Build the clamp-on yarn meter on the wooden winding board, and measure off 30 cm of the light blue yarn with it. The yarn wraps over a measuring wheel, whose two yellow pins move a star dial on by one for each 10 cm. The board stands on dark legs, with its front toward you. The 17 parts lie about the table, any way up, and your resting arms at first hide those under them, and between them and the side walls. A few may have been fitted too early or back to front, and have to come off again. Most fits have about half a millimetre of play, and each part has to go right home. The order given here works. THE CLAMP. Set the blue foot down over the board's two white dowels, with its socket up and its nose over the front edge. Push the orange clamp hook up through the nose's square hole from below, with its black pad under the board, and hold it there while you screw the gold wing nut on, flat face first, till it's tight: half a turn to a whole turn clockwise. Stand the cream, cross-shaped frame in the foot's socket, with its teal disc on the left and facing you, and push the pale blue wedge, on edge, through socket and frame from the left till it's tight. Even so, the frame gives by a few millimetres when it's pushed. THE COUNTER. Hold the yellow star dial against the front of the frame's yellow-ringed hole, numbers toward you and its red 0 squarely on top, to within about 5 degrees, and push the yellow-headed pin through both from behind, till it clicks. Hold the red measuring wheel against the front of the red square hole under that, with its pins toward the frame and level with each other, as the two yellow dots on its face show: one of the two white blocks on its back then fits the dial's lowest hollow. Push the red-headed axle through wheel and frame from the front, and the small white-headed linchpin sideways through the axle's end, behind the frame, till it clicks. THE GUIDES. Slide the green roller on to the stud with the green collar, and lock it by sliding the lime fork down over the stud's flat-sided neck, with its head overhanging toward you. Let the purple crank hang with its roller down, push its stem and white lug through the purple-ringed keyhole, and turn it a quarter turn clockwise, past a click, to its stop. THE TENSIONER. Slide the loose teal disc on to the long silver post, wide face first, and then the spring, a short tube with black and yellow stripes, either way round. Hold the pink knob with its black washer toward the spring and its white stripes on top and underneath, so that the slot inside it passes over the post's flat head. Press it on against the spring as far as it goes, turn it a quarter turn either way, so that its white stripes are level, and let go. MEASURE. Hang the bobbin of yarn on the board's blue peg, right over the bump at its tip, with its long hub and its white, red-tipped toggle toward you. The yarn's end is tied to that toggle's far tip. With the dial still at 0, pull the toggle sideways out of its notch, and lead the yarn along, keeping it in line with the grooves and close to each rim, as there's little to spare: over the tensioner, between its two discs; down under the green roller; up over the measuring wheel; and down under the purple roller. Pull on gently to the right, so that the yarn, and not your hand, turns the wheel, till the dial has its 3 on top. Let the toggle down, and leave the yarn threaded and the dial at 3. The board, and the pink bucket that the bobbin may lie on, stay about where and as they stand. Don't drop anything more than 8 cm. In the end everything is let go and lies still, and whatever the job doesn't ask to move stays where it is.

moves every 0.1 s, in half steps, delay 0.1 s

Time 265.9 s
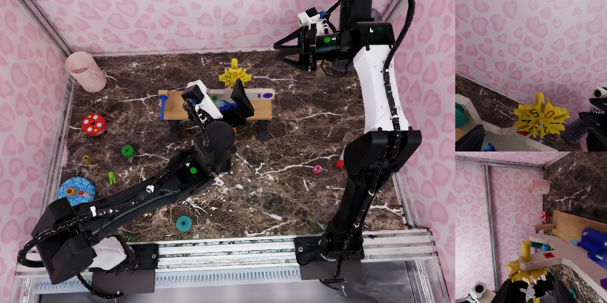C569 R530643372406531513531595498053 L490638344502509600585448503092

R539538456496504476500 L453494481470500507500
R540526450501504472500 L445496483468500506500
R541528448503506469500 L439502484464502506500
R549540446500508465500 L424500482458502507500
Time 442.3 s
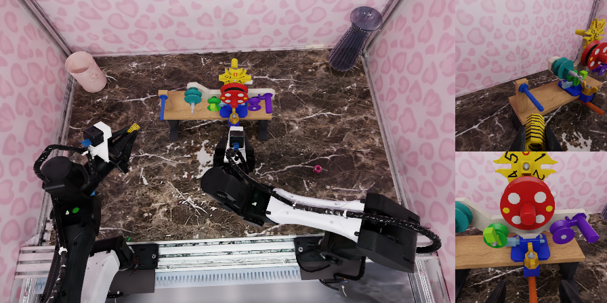C569 R505666327504523597600506494050 L436657327553508584585501447017

R580542481468516511500
R575540480466518514500
R574534482464522520500
R581530482461528525500 L503498499
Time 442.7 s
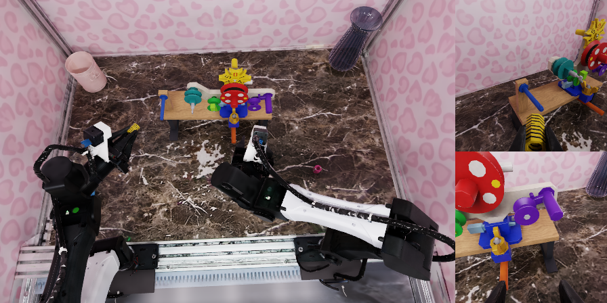C569 R518674325513543589598511481050 L436657327553508584585501447017

R584526481462530528500 L504496500497498501490
R579528478463528526500 L533500504500484500490
R573528476464526525500 L559504510503472499490
R556522478470520519500 L557508511504464498490
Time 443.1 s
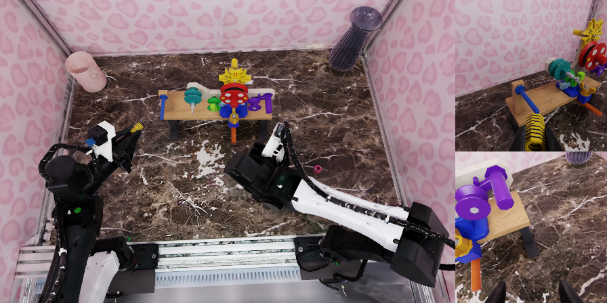C569 R529678325519558579592517465050 L445655326555508583583502445017

R551518477471518520500 L536522522502448497490
R552518480471518520500 L523526531503436495490
R549514481474516519500 L517518529506438494490
R551514482472518518500 L516518531508434495490
